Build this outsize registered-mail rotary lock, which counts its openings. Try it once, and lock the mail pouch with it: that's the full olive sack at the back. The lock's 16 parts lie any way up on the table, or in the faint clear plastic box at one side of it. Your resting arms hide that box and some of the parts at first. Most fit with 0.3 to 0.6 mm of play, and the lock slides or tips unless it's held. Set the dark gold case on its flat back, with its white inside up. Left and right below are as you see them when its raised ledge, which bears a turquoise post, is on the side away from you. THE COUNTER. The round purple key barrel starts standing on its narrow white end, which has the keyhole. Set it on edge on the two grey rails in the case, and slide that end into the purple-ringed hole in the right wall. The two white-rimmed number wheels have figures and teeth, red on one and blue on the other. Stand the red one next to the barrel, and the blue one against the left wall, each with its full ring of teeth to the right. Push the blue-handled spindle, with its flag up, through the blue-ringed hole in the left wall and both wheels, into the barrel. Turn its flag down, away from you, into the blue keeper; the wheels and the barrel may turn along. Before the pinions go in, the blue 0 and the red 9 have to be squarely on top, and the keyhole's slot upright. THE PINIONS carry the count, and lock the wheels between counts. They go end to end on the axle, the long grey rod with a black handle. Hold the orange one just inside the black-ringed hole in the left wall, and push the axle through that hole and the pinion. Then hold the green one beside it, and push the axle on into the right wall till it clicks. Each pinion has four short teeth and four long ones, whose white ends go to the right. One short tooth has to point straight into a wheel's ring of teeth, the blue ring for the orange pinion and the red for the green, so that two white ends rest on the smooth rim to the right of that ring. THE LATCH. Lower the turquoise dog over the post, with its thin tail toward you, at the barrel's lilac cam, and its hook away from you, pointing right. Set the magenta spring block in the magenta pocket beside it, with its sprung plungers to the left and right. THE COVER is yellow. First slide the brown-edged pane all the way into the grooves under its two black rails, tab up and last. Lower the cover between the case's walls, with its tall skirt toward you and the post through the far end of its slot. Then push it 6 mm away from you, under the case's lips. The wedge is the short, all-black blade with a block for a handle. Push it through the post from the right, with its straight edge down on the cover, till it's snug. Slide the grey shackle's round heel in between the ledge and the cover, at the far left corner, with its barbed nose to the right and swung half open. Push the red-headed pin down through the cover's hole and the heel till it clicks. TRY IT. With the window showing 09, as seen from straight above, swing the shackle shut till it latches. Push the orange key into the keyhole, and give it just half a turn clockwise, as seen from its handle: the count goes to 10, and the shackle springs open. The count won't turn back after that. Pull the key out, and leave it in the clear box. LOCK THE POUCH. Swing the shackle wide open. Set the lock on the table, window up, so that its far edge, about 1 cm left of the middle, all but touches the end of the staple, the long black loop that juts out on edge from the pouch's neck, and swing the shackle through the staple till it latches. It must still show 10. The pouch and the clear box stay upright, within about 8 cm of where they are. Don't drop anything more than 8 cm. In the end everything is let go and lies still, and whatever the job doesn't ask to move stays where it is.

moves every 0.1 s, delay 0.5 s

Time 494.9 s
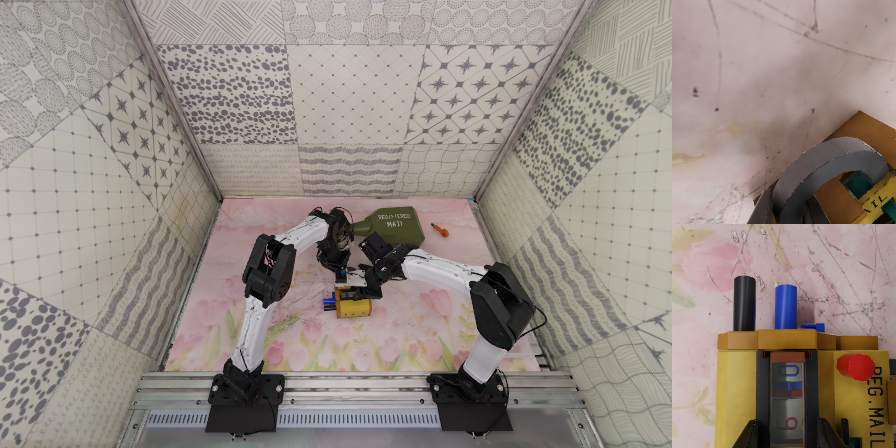C551 R512704340449586496492500600034 L503714363533592479580461455018

R503522484495493495490 L531489504508510487500
R503517488496495496490 L521492503507507490500
R503513492497497497490 L513495502505504493500
R503510495498498497490 L507497501504503495500
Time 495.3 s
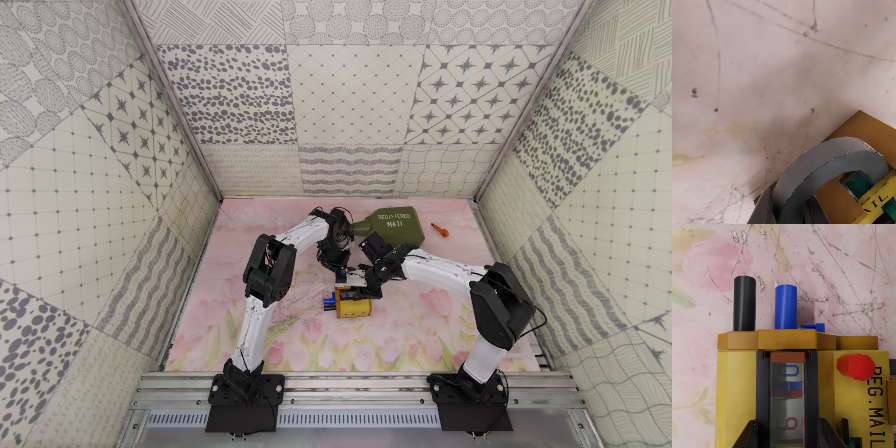C551 R512704340449586496492500600034 L503714363533592479580461454018

R503507496498499498490 L503499500503501496500
R503505498499500498490 L499500500502500497500
R503504499 L497501500502499498500
R505506499499501497490 L495501500501496500500
R506508498498501496490 L492502500500493503500
R508510497498501495490 L490502500500492504500
R509511497497501495490 L488502500500490504500
R511513496497501494490 L486503500501489504500
R512515496496501493490 L484503500501489505500
R510515495497501493490 L485503500500490505500
